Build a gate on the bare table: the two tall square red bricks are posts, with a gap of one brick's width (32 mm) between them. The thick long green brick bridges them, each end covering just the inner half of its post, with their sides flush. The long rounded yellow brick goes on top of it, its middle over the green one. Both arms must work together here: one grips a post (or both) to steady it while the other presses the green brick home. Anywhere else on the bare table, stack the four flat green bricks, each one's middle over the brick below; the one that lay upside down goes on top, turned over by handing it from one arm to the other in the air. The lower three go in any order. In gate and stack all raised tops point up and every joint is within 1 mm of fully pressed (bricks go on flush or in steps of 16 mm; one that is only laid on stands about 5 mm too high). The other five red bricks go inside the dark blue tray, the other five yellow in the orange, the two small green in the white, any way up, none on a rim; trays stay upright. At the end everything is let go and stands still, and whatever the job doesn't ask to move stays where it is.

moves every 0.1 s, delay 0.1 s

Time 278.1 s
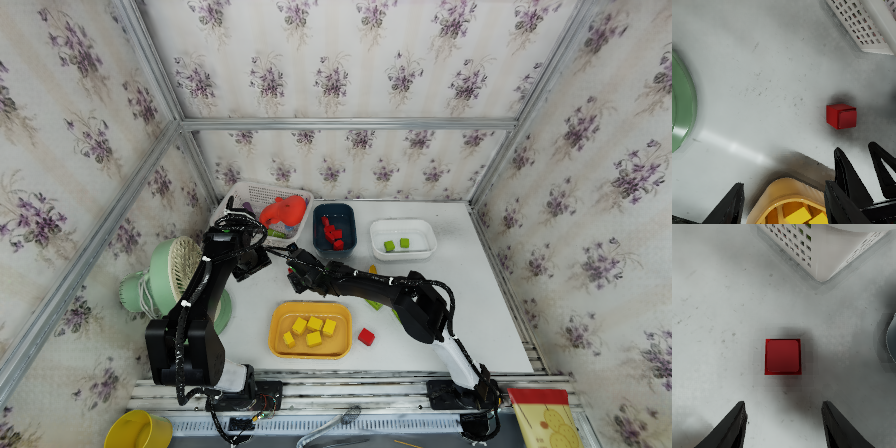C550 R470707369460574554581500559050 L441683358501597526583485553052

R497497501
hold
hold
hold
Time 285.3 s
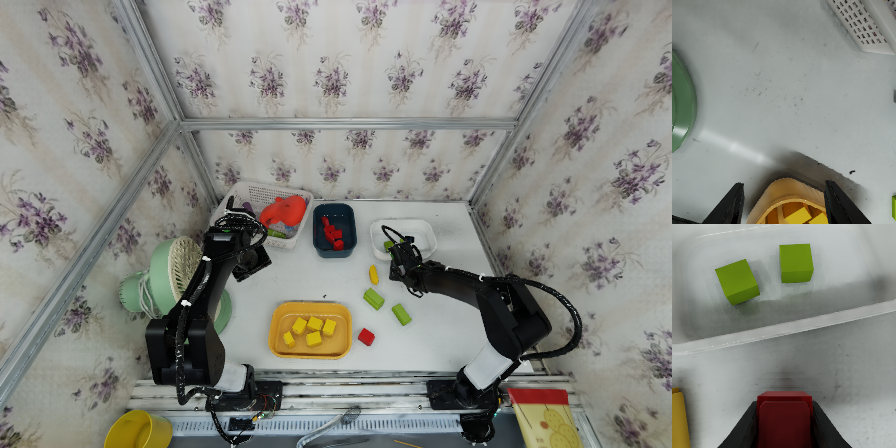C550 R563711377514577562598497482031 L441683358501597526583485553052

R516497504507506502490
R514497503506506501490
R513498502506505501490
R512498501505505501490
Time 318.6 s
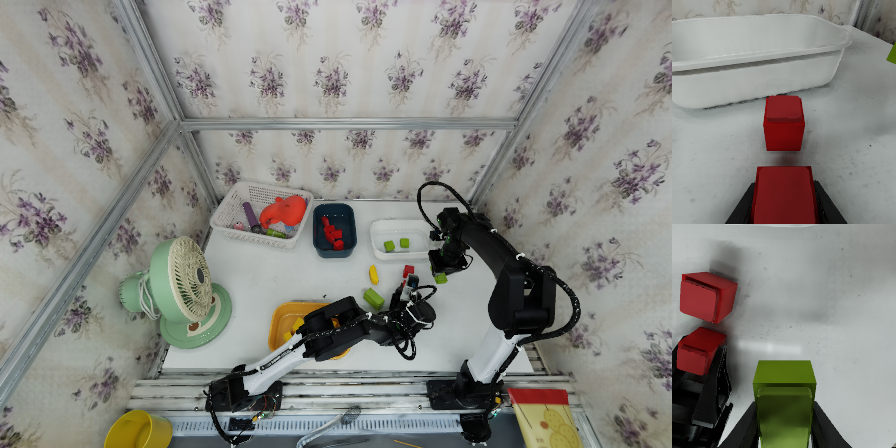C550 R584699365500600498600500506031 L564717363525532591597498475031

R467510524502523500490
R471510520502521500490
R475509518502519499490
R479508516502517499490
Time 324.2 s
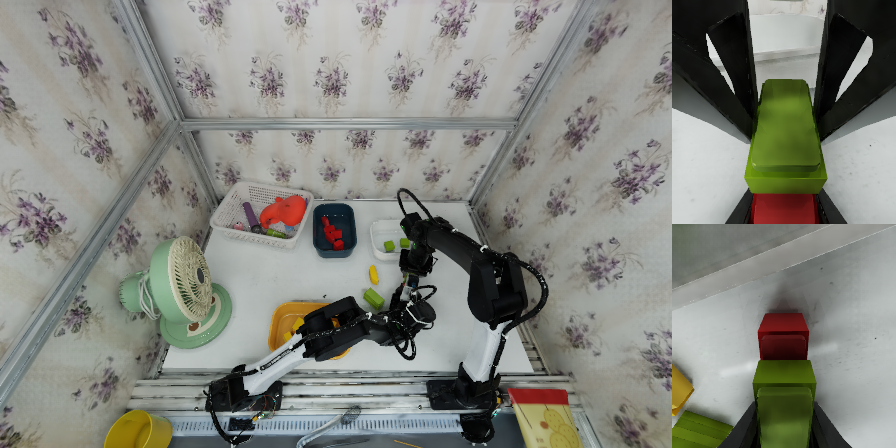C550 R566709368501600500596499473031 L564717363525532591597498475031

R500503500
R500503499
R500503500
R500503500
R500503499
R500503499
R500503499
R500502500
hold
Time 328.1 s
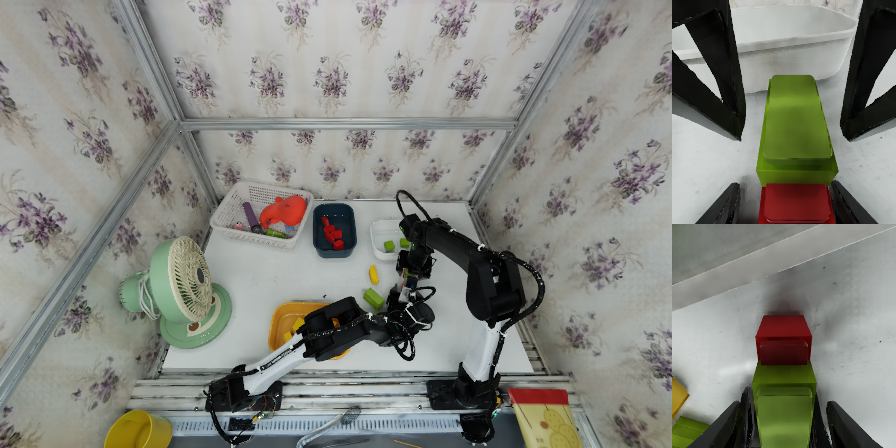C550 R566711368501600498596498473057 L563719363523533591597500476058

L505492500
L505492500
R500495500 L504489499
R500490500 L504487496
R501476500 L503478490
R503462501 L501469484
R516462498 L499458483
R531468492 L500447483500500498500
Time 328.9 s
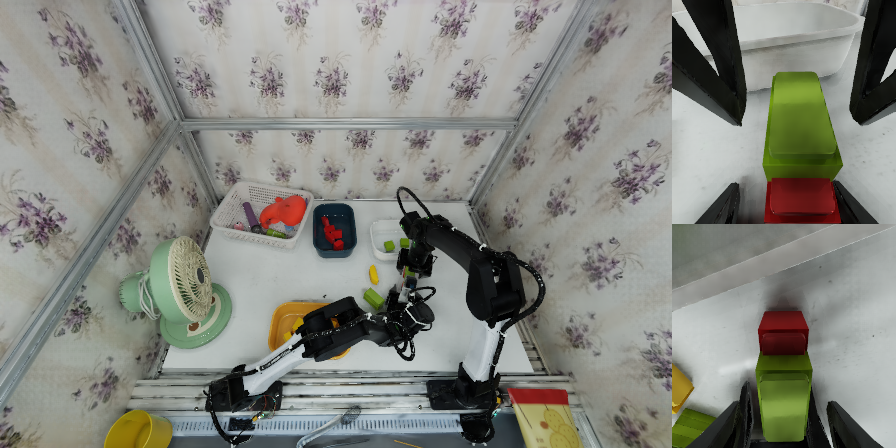C550 R566706369501600499596499474057 L561719361522536591597503475058

R543475485 L503436486501499495500
R537481486 L505436491502499491500
R535484487 L505433499501498490500
R535485487501497500500 L505434505499497490500
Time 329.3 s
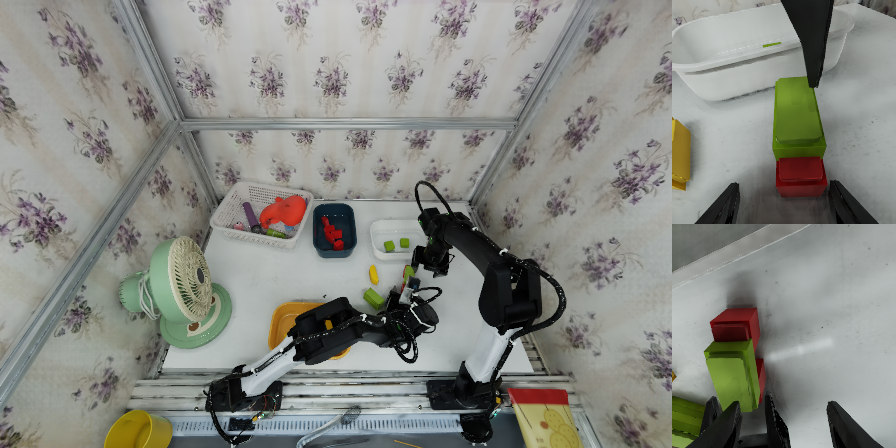C550 R578701365501600498596499471057 L560712357521540589596507474058

R541485485501497500500 L506432509497497490500
R536484488 L508434508498497489500
R536484488502497500500 L502440512496496489495
R537485487502496500500 L497449514493495491495
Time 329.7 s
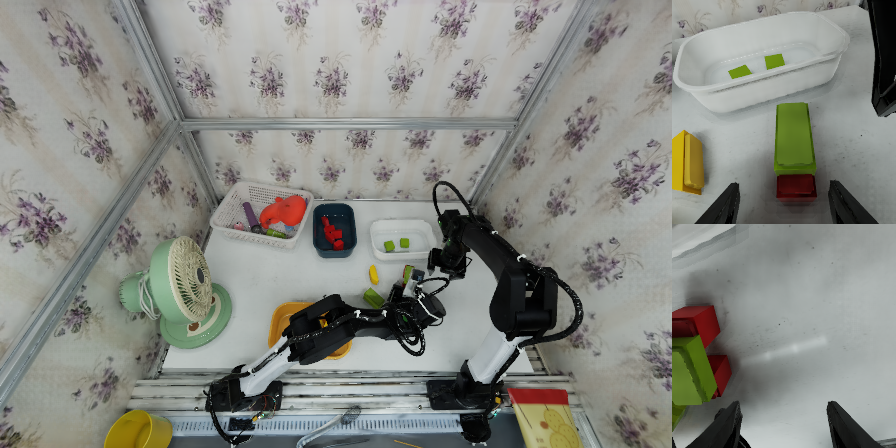C550 R590699362501600498595499470057 L561704359519546587597507475056

R541486484501496500500 L494455516490494491500
R535486487501497500500 L496456513492495491500
R534486487501497500500 L492462512491494491500
R535486486501496500500 L488469510489493493500
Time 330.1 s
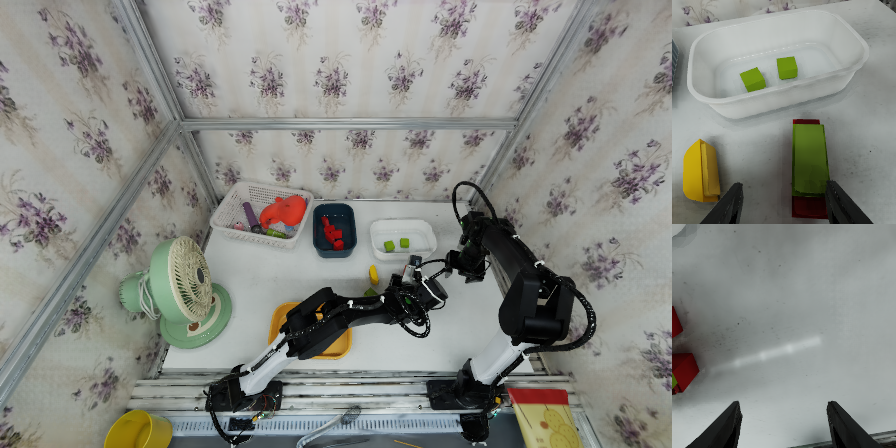C550 R602697359500600498595499470057 L558701363514556581598505480053

R536485486502496500500 L487471510488492493500
R532485487502497500500 L481477511485489493493
R524486489502496499500 L474489509482487494493
R513488493502496499500 L470503505481486496495
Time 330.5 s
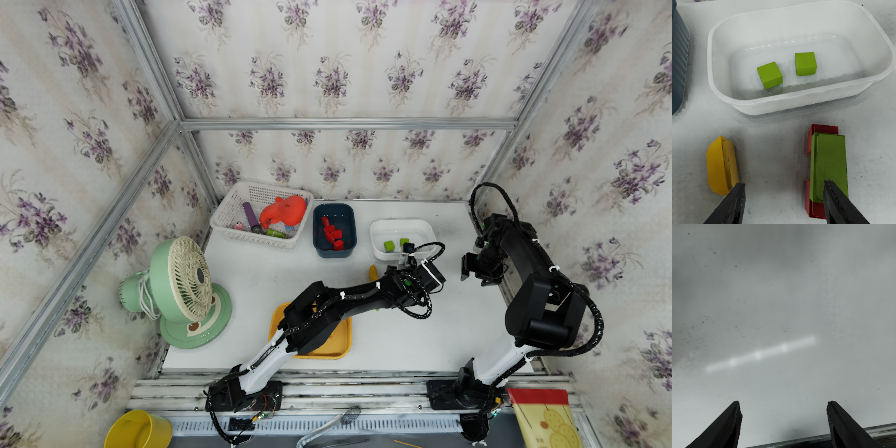C550 R613696355500600498595499470057 L552696367508568573599500489047

R506489496502496500500 L470510501482486497500
R502489497502498500500 L476509498485487497500
R501489498 L484503497489489496500
R501489499 L490496499493491494500
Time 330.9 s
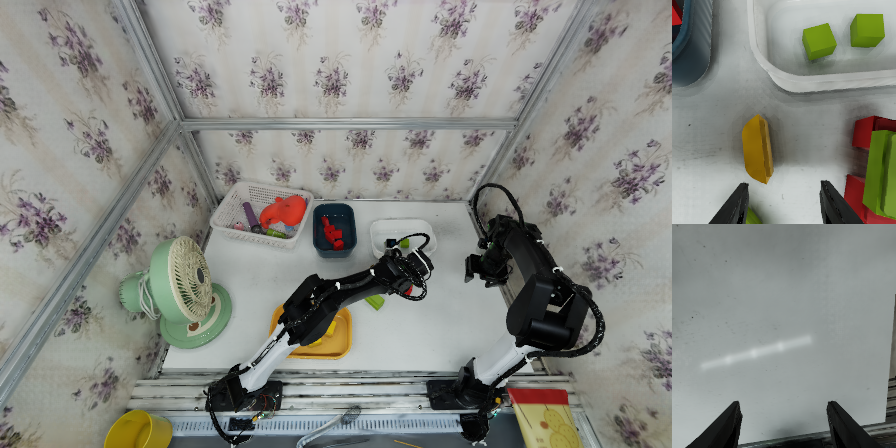C550 R614696354500600497596499473057 L542704367496582558600503502046

R501489499 L494493500496492494500
R501490500503499500500 L496491503498493494500
R501492501 L498490504499494494500
R501495502 L500489505500494494500
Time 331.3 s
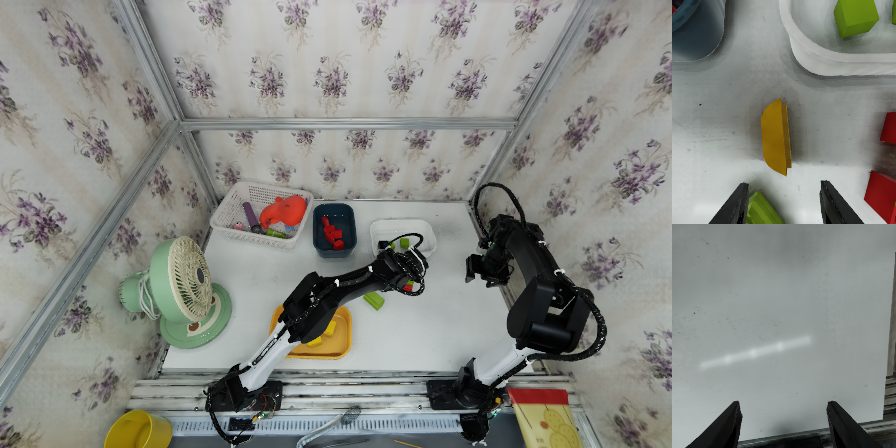C550 R614694354501600499597499474057 L538707365493586551600504507046

R501498502 L501489506501495494500
L501489506501495494500
L501489506502495494500
L502488506503496495500
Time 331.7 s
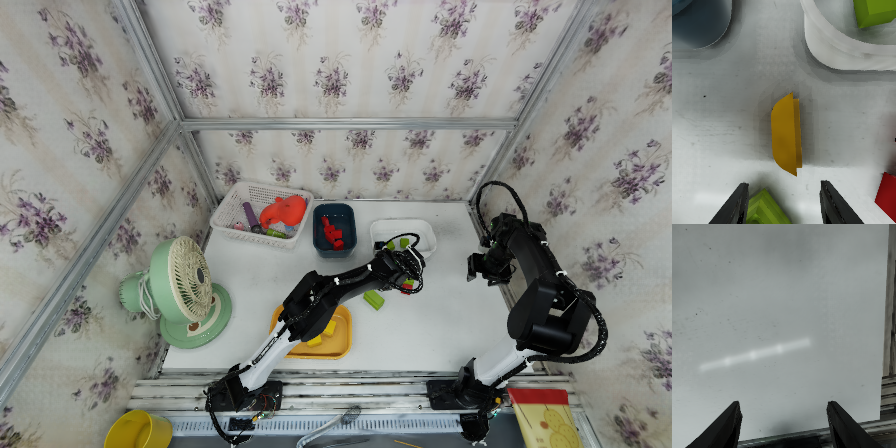C550 R614693354501600499597499474057 L536709365492588547599503510046

L504487506503497495500
L505487506504497495500
L505486507504497495500
L506486508504498495500
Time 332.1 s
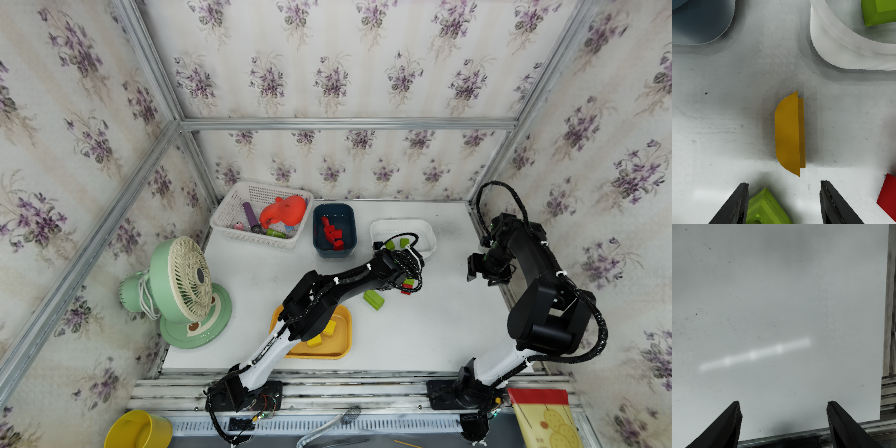C550 R614693354501600499597499474057 L536709365491588546599503512046

L506485508505498495500
L506486507504498495500
L504488506504499496500
L504489505504499497500
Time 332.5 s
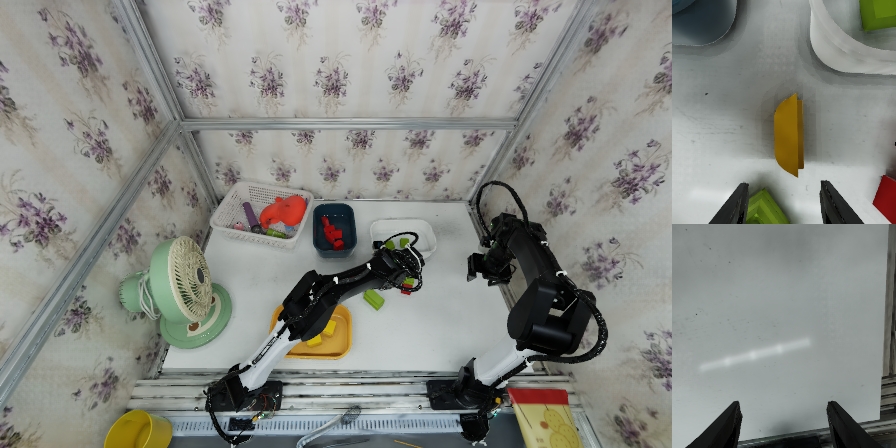C550 R614693354501600499597499474057 L536708365492588547599502513046

L503490504503500498500
L502491503503500498500
L501492503
L500493502
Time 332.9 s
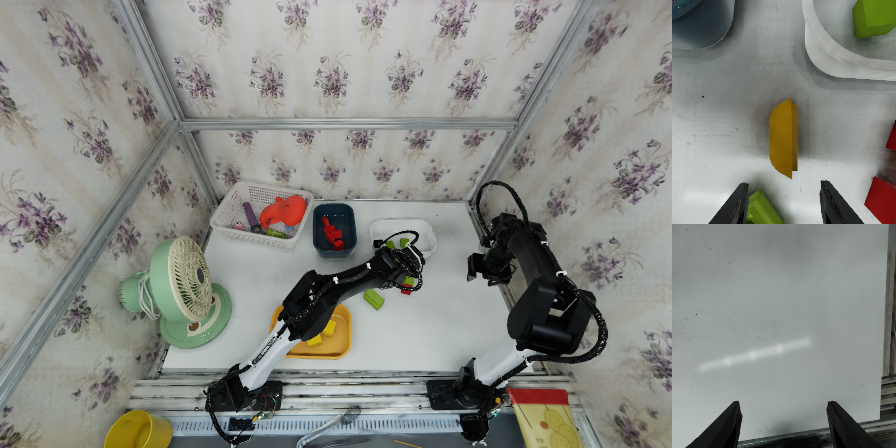C550 R614693354501600499597499474057 L537707366494587548599500513046

L499494501
L498494500
L498496499
L498498499
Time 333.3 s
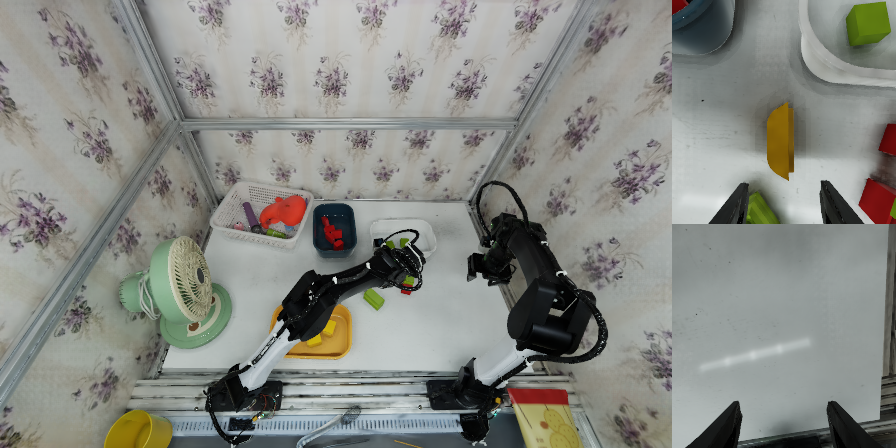C550 R614693354501600499597499474057 L537705367495587550599498514046

L498502499
L499504499
L499504499
L499503499
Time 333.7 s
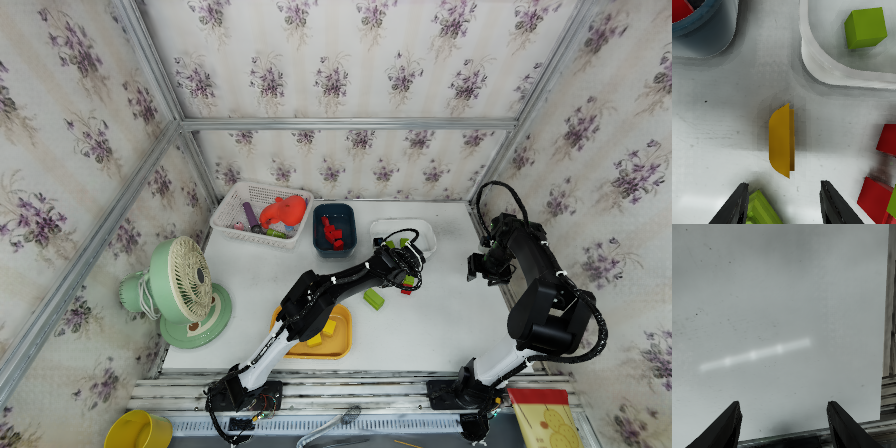C550 R614693354501600499597499474057 L537705367495587550599498514046

L500503499
L500502500
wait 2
L500509505
L499517510
L498524513
L498530514
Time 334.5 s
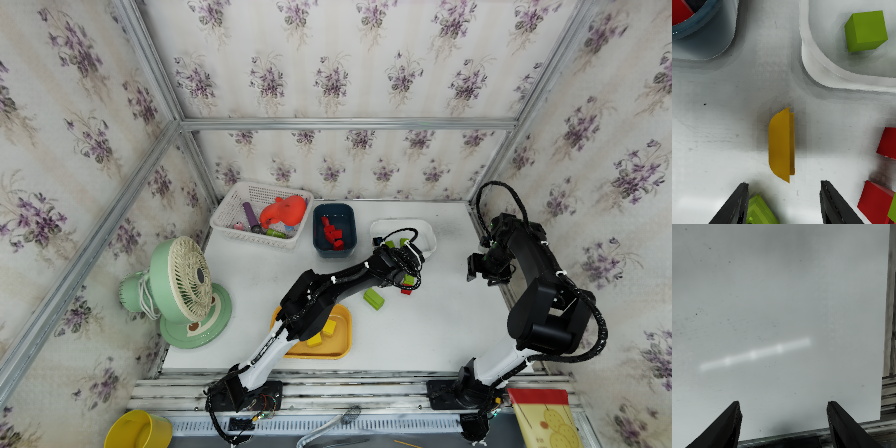C550 R614693354501600499597499474057 L536706369495586551599497514046

L499532512
L501533509498501502500
L501531506498501503500
L501528505498501502500
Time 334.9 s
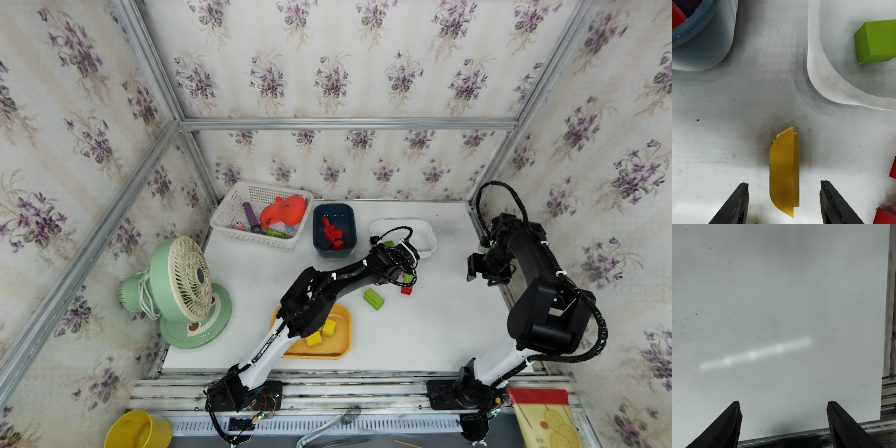C550 R614693354501600499597499474057 L536711373495586551599497515046

L500526504498501502500
L500524504498501502500
L499525504497501502500
L499527504497501502500
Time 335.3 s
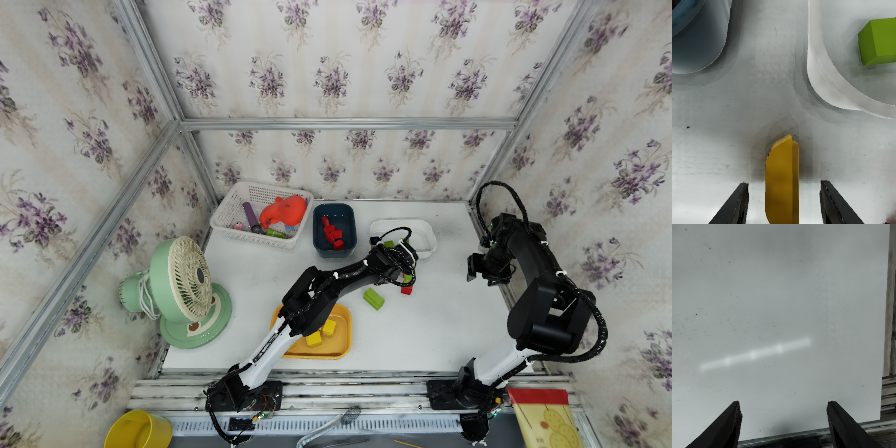C550 R614693354501600499597499474057 L536713374495585552599497515046

L499524502497501502500
L500521500497501502500
L500519498497501502500
L500519497497501502500
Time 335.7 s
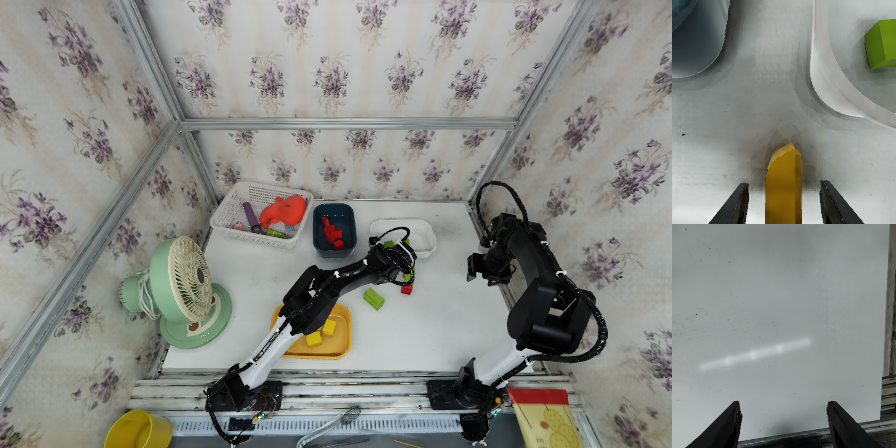C550 R614693354501600499597499474057 L536714375495585552599497515046

L501519497497501502500
L500519497497501502500
L500517497497501502500
L500511497
L502504498
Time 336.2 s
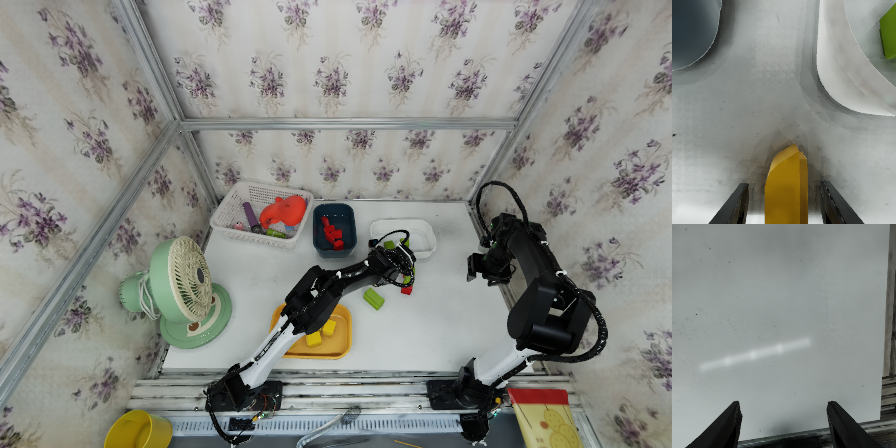C550 R614693354501600499597499474057 L535719375493586550599500514046

L502500499
L502499499
hold
hold
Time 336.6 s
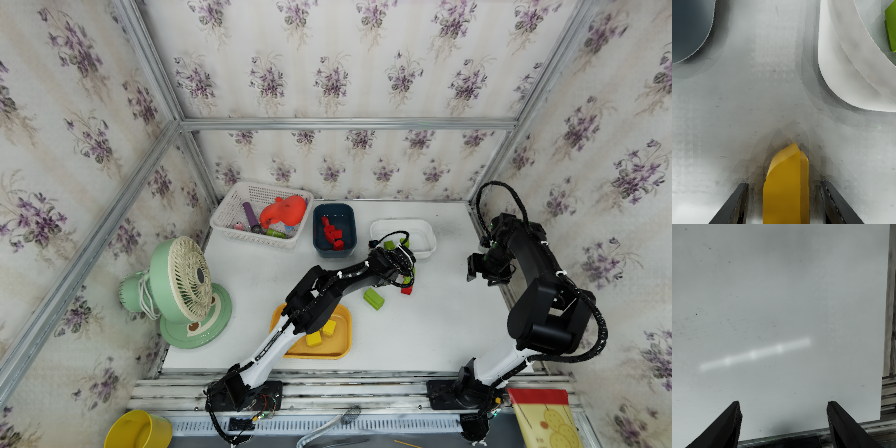C550 R614693354501600499597499474057 L535719375494587550599499514046

hold
L501499500500500500460
L501499500500500500460
L501499500500500500476
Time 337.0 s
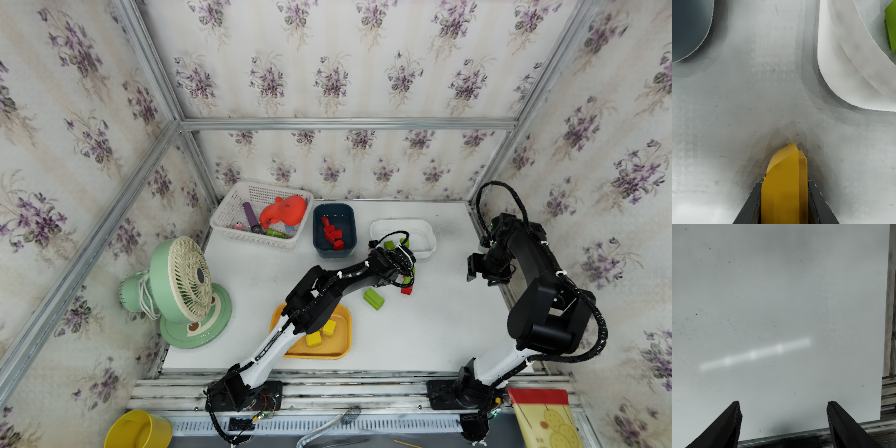C550 R614693354501600499597499474057 L535719375494587549599499514023

L500499500500500500479
L500499500500500500478
L500499500500500500478
L500495500
L500491500
L496484501499505500490
L492478501498509500490
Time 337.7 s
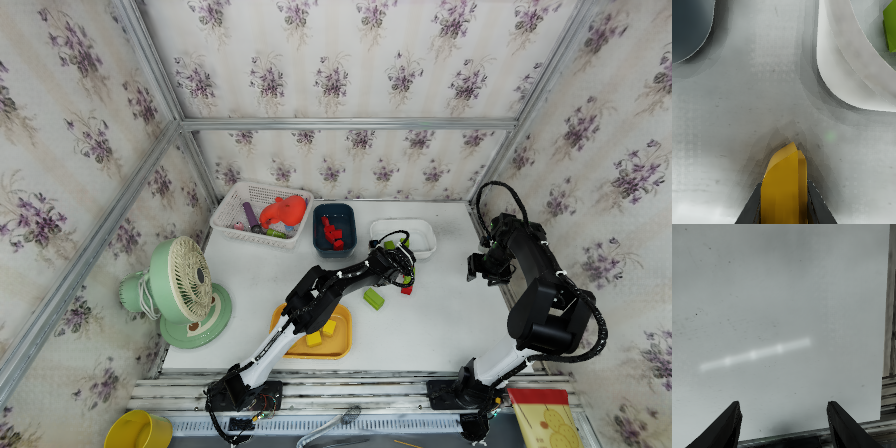C550 R614693354501600499597499474057 L536719375494587549599500513023

L485479501497517501490
L479477503498522500490
L478477505499526498490
L483479507500529496490
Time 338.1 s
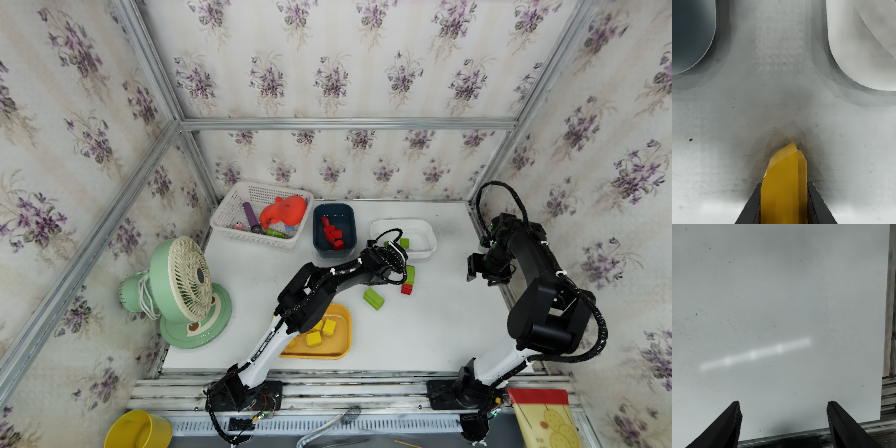C550 R614693354501600499597499474057 L528718373498590543600505496023

L488480508502531495490
L491481507503532494490
L491481507505532494490
L491481507506533493490
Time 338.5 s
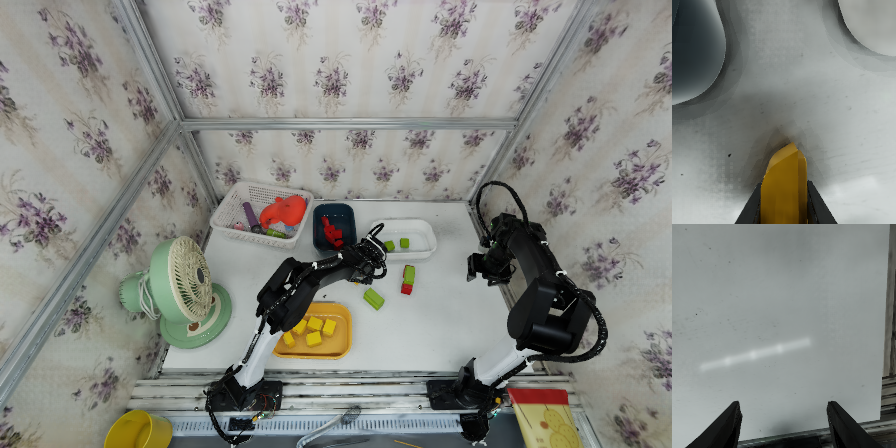C550 R614693354501600499597499474057 L520718374510592538595503469023

L492480508507532493490
L493480507508529493490
L498480507508524493490
L501482505508520493490
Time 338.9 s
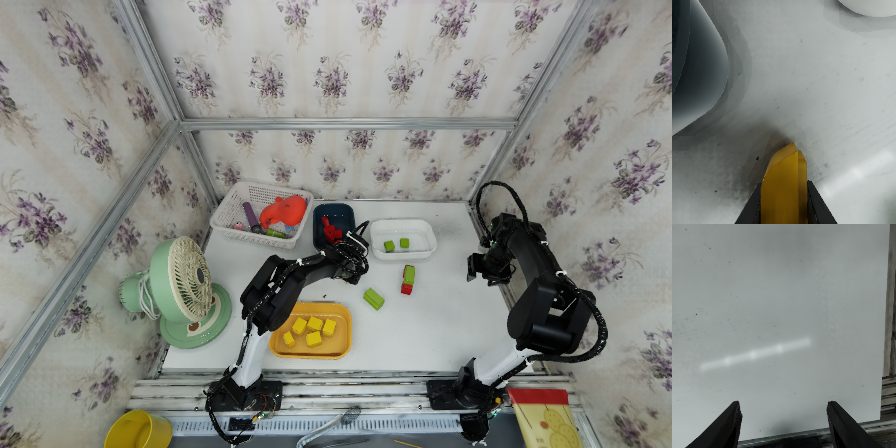C550 R614693354501600499597499474057 L514718375521591535584501446023

L503484505507517493490
L502487504507514493490
L501487505507512493490
L501489504506508494490
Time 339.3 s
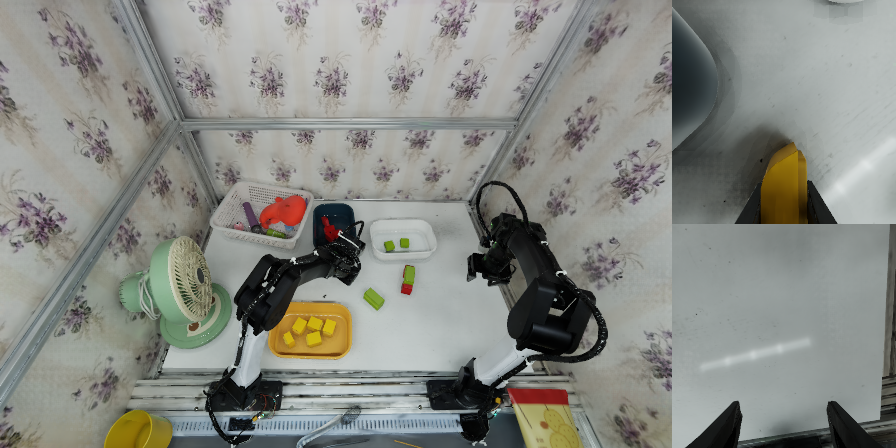C550 R614693354501600499597499474057 L514719375529589534575500434023

L502492503505506495490
L502491503504504496490
L502491502503502496490
L501491501502501497490
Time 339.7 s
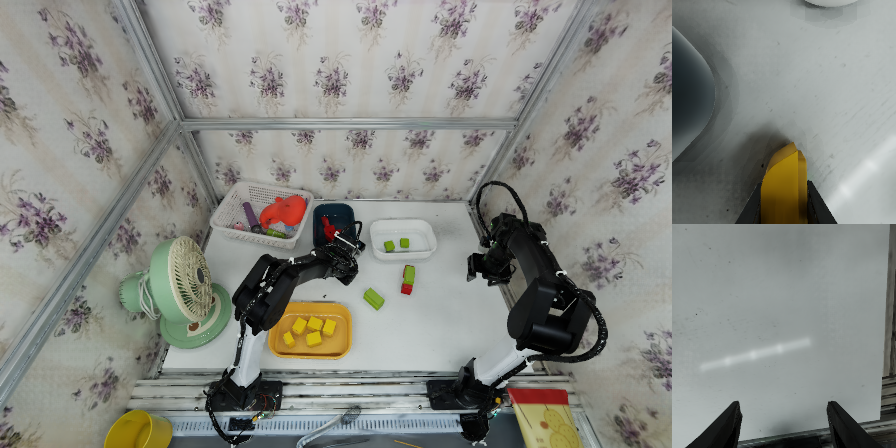C550 R614693354501600499597499474057 L514719376532588535573501431023

L501491501502501497490
L501491501502501497490
L501491502502501497490
L500491501502500497490
L501491501502500497490
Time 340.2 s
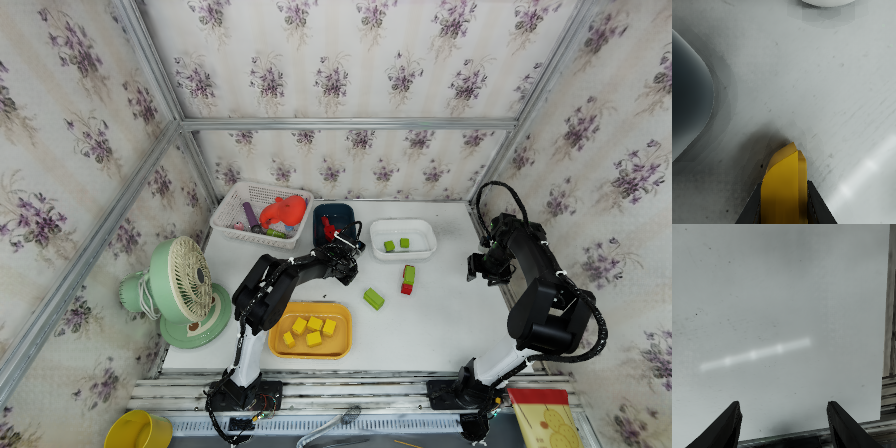C550 R614693354501600499597499474057 L514719376533588534572500431023

L501491502502500498490
L502492503
L502496503
L501498502
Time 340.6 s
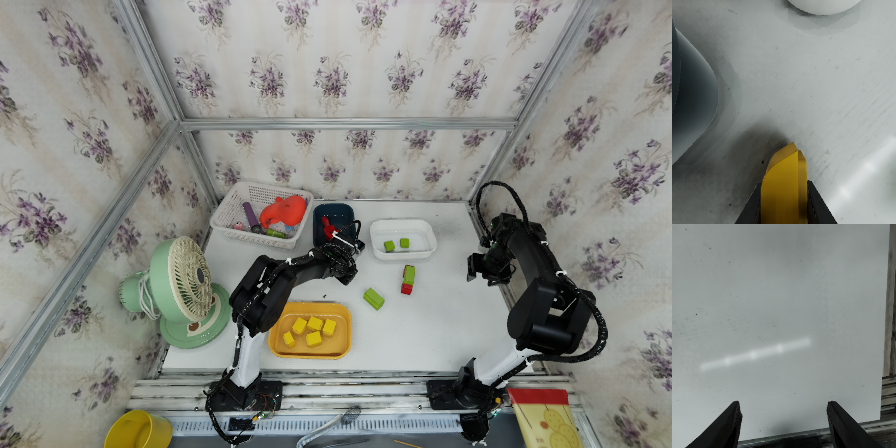C550 R614693354501600499597499474057 L514717376534587535572500431023

L501499502
hold
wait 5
L501501501501501499490
L502503500
